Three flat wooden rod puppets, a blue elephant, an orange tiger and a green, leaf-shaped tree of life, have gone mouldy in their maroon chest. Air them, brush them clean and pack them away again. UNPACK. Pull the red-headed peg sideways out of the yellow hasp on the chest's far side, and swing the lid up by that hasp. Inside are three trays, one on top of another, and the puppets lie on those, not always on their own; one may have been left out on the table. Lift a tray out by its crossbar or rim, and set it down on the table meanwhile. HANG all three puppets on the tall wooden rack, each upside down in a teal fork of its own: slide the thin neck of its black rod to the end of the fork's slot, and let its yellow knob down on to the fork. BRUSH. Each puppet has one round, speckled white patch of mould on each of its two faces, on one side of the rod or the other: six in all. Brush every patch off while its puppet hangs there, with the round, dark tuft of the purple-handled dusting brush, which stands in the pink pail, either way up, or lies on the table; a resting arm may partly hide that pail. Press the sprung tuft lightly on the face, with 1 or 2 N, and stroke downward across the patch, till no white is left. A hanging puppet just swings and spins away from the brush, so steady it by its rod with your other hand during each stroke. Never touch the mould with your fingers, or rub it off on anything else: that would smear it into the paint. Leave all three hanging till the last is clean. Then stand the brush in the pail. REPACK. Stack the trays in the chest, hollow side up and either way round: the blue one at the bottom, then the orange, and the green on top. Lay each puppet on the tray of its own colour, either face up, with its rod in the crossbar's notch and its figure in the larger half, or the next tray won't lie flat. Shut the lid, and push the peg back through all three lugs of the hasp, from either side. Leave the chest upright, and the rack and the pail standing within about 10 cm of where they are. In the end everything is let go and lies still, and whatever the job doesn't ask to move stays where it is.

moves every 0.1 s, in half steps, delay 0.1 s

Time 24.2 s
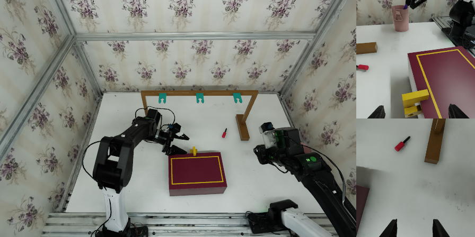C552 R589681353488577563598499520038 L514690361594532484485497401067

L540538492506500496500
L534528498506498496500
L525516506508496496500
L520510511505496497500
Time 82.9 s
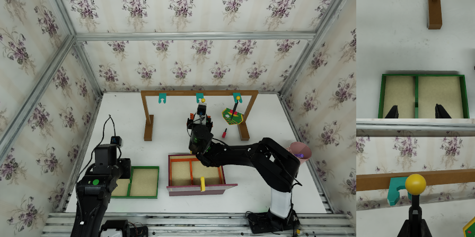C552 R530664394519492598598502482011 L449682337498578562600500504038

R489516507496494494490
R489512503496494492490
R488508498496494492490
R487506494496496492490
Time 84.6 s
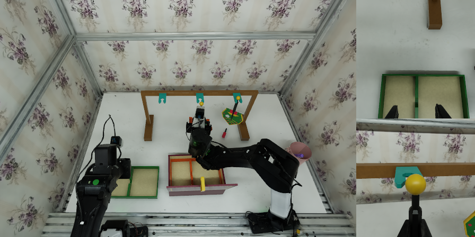C552 R528667392516493598599498484011 L449682337498578562600500504038

R503490499
R503494499
hold
hold
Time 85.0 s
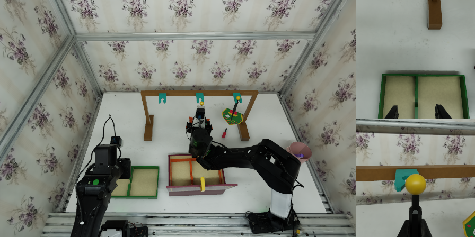C552 R529666392516493598599499484011 L449682337498578562600500504038

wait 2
R498500506
R498502512
R497502516
R496502520
R493502523
R491502527
R492506525
R493514521
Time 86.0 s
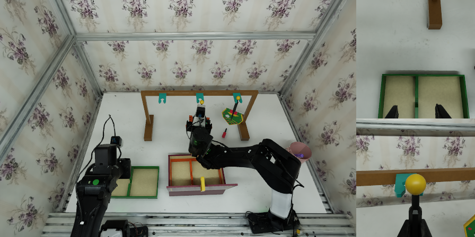C552 R528664392516492598599501484011 L449682337498578562600500504038

R492518518
R493520517
R493520517
R493518517
R493516515
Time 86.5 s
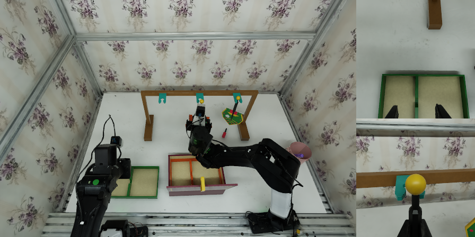C552 R528665393516492598599500484011 L449682337498578562600500504038

R497508510
R499502504
hold
hold
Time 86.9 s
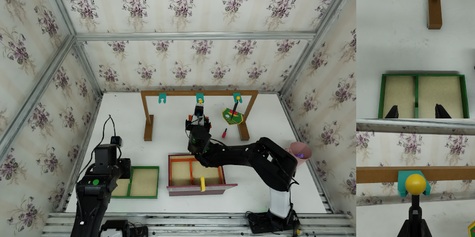C552 R528666395516493598599498484011 L449682337498578562600500504038

hold
R501500509
R501500515
R501502521
R500504521
R500506515
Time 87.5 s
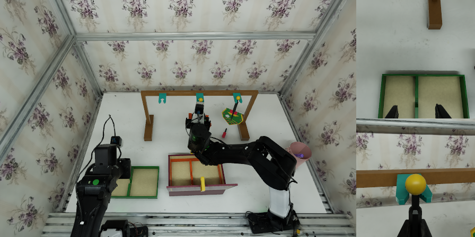C552 R528666397516492598599499484011 L449682337498578562600500504038

R500506513
R500508513
R500508515
R500508515
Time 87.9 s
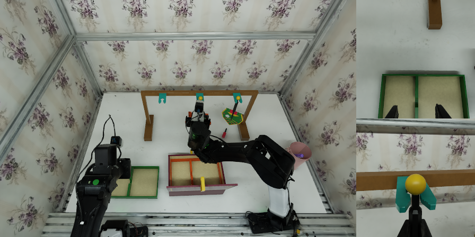C552 R528666400516492598599500484011 L449682337498578562600500504038

R500508515
R501508509
R502508507
R501510503
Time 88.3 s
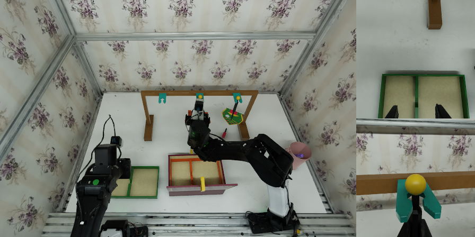C552 R527666401516492598599500484011 L449682337498578562600500504038

R501510503
R501512503
R501510503
R501510503
R502510501
R502510501
R502510501
R502510501
R502510501
R502510501
R502510501
R502510501
R502510501
R502510501
R502510501
R502510501
R502510501
R502510501497502497528
R502510501497502497528
R500506500499502497521
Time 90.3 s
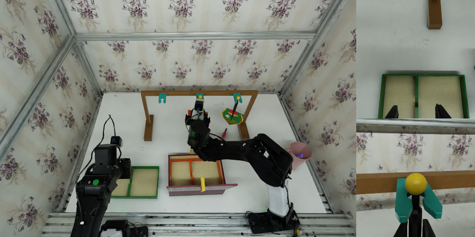C552 R528668402516493598599498484028 L449682337498578562600500504038

R496478492504500506500
R495460490509498511500
R492460491509498511500
R491460463509498511500
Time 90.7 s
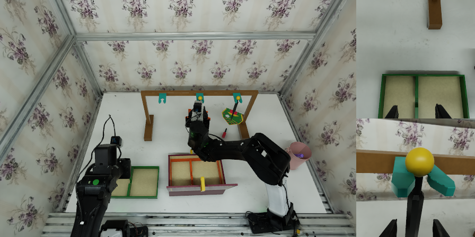C552 R528672403517496599598493483038 L449682337498578562600500504038

R489462436509498511500
R490466434508500509500
R492484428498498508500
R496502429486498504500
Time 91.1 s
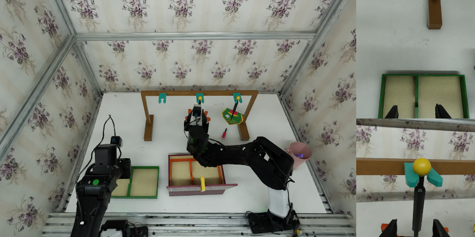C552 R525669395514494599599497486038 L449682337498578562600500504038

R502508442485498501500
R499522451475496500500
R498542460463492498500
R501558456453490495500
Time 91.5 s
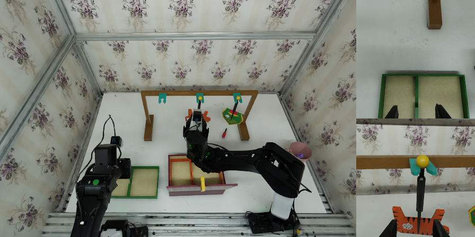C552 R524669386511502599599499489038 L449682337498578562600500504038

R496556453449488496500
R493552449446486499500
R494552446442488498500
R498552441440490497500
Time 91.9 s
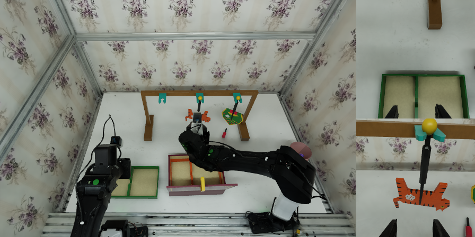C552 R523675380505524597600497495038 L449682337498578562600500504038

R499550437440492497500
R501548433441492496500
R504546430441494496500
R504544430441496496500
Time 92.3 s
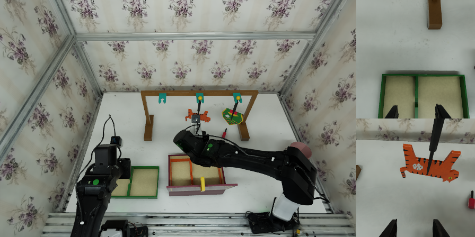C552 R522680373500550587600498501038 L449682337498578562600500504038

R502544427439496493500
R502548427438498490500
R503554425437498488500
R504554422437498488500
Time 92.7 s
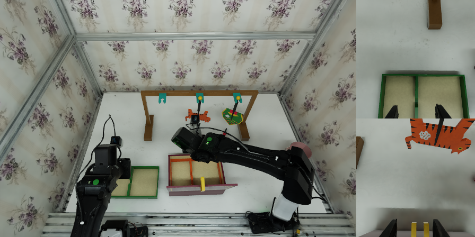C552 R520683365497571571600501503038 L449682337498578562600500504038

R507550420437498488500
R505544420439498489500
R505542420439498489500
R506538424440500489500
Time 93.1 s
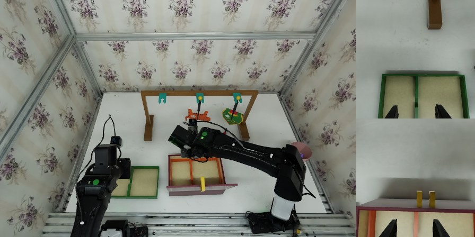C552 R518687355497588548600501505038 L449682337498578562600500504038

R508534429447500489500
R510528438453500489500
R513522454466500489500
R512518462472500489500
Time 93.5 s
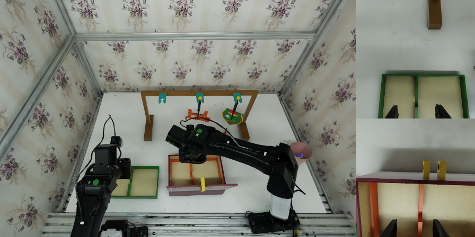C552 R517691347498596527600501505038 L449682337498578562600500504038

R512516468476500490500
R509514471476500490500
R511514472476502490500
R511516474478502491500
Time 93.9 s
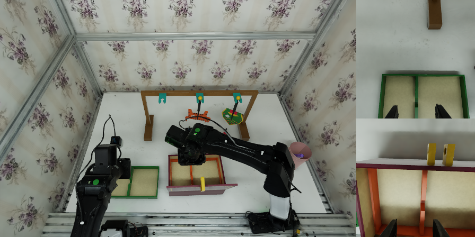C552 R516692343498598517600501506038 L449682337498578562600500504038

R513516473478502489500
R513512479482502490500
R513510487487502489500
R515508492490502491500
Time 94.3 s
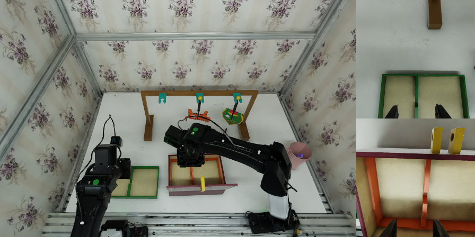C552 R515692340498599510600501506038 L449682337498578562600500504038

R514508494492502491500
R516508497492502491500
R516508497495502490500
R513506498496502492500
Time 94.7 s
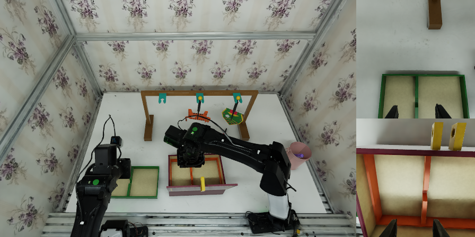C552 R516693339499600508600500505038 L449682337498578562600500504038

R509504497497500495500
R505502497
R502500501
hold
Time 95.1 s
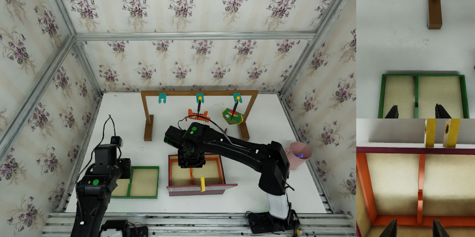C552 R517693339502600506600498505038 L449682337498578562600500504038

hold
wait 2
R503526516
R508548528501500498500
R512566535
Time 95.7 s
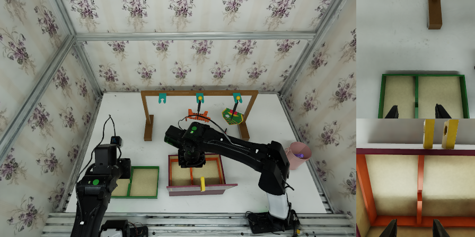C552 R518694340502600506600498504038 L449682337498578562600500504038

R507554525
R501548517
R495540509505496504500
R498544508
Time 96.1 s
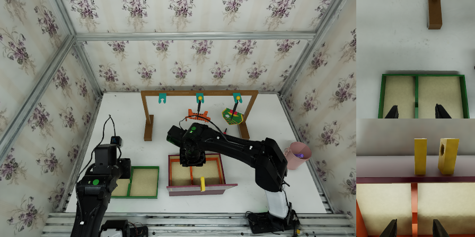C552 R519702344504600505600496503038 L449682337498578562600500504038

R499536508
R497530510
R498528506
R501530503
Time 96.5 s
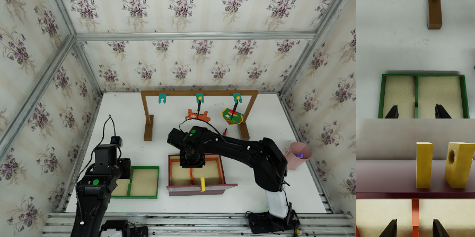C552 R519706344502600506600497503038 L449682337498578562600500504038

R503530503
R503530503
R503530503
R504524501
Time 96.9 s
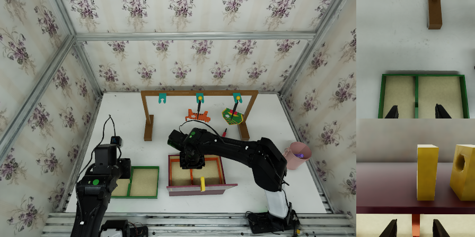C552 R519709344502600506600498503038 L449682337498578562600500504038

R504518501
R504512501
R504512501
R506512500
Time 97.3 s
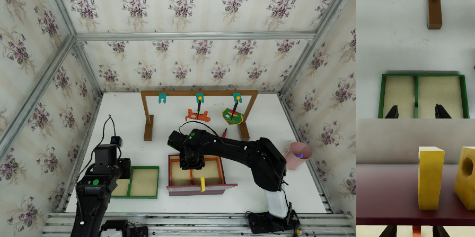C552 R519711345502600506600498503038 L449682337498578562600500504038

R506510500
R504504501
hold
hold
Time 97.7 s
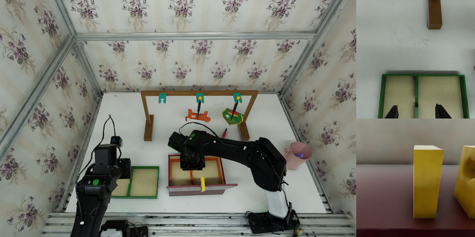C552 R519712344502600507600497504038 L449682337498578562600500504038

hold
hold
hold
R500500500498500499462
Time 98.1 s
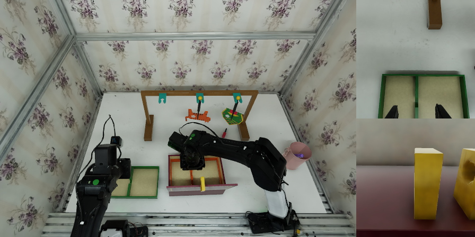C552 R519712345503600507600497504038 L449682337498578562600500504038

R500500500498500499462
R500500500498500499485
R501500498499500497494
R501500498499500497494
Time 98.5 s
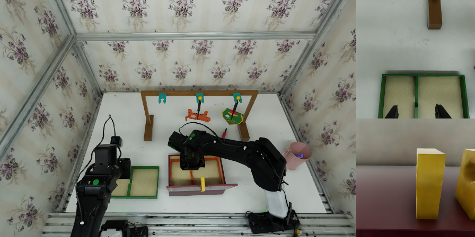C552 R519712345502600507600497504008 L449682337498578562600500504038

R501500498499500497494
R500478500
R500458500
R500438500
R500424500
